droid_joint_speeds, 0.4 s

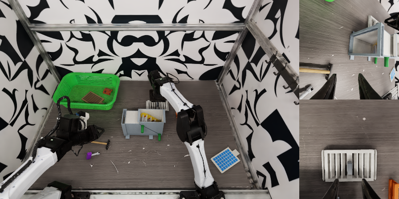R joints 23 137 127 -60 9 20, 515 -118 87, 37 -1 -93, 1 -100 2, 34. L joints -14 60 37 -22 19 -37, 274 176 136, 55 -48 -69, 7 -79 61, 34. Camera -108 -57 884, 62 -1 -79, -1 -100 1

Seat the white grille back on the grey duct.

[0.00, 0.02, 0.03, -0.02, 0.01, 0.02, 0.62, 0.00, 0.00, 0.00, 0.00, 0.00, 0.00, 0.62]
